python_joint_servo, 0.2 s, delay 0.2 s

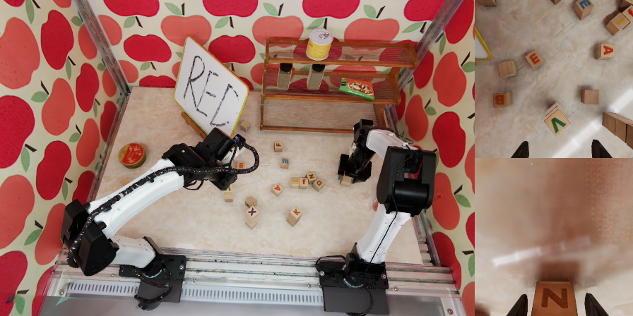R joints -6 112 72 -55 -1 10, 327 -334 23, -7 3 -100, -27 -96 0, 48. L joints -43 78 68 -52 -1 -2, 244 85 189, 36 -30 -89, -64 -77 0, 48. Camera -149 27 955, 50 3 -86, 5 -100 -1
right.servo_j([-0.106, 1.956, 1.263, -0.961, -0.021, 0.172])
right.gripper.move(0.048)
left.servo_j([-0.746, 1.357, 1.180, -0.909, -0.025, -0.042])
left.gripper.move(0.048)

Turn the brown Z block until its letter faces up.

right.servo_j([-0.100, 1.956, 1.240, -0.943, -0.016, 0.188])
left.gripper.move(0.047)
